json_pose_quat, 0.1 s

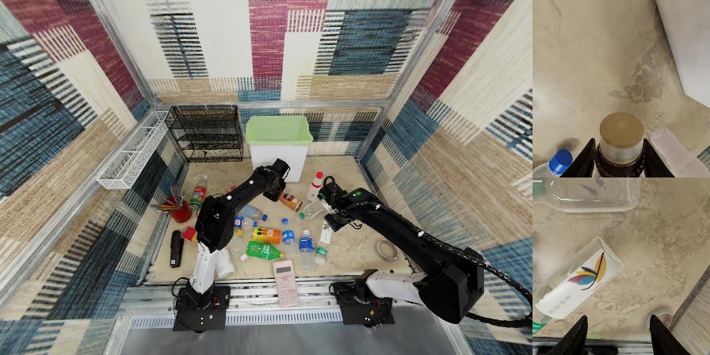R 241 -245 138, 22 -25 -94, 45 -83 32, 57. L 404 -3 103, 29 -22 -93, 75 -55 36, 41. Camera -44 56 795, 62 -1 -78, -3 -100 -1
{"right": {"position": [0.241, -0.245, 0.138], "rotation": [0.150, 0.955, 0.246, 0.075], "gripper": 0.057}, "left": {"position": [0.404, -0.003, 0.103], "rotation": [0.164, 0.878, 0.443, 0.081], "gripper": 0.041}}

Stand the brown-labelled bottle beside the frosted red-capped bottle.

{"right": {"position": [0.239, -0.241, 0.132], "rotation": [0.138, 0.959, 0.236, 0.078], "gripper": 0.056}, "left": {"position": [0.419, -0.010, 0.145], "rotation": [0.206, 0.892, 0.353, 0.194], "gripper": 0.033}}
